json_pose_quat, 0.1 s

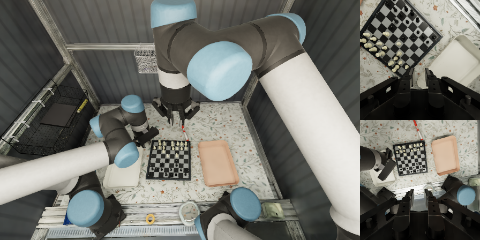R 181 -49 505, 0 0 -100, -17 -98 0, 22. L 288 114 192, 0 1 -100, -64 77 1, 22. Camera -117 -55 876, 63 -1 -78, -2 -100 -1
{"right": {"position": [0.181, -0.049, 0.505], "rotation": [0.001, -0.996, 0.087, 0.000], "gripper": 0.022}, "left": {"position": [0.288, 0.114, 0.192], "rotation": [0.001, 0.340, -0.940, -0.004], "gripper": 0.022}}

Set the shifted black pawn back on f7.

{"left": {"position": [0.330, 0.151, 0.217], "rotation": [0.000, 0.340, -0.940, -0.002]}}
